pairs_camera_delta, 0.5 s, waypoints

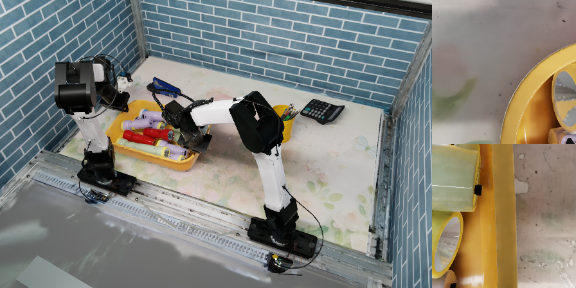R -60 15 1269, 10 34 94, 92 32 -22, 8. L -350 -134 1407, 26 39 89, 92 19 -35, 8. Camera 992, 0 -70 -72

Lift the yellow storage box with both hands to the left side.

R: position x=+7 y=+16 z=-2 rotation rx=-2.5 ry=+2.1 rz=-0.9 grip=-8 | L: position x=+10 y=+10 z=+6 rotation rx=-2.6 ry=+2.4 rz=-1.2 grip=-8
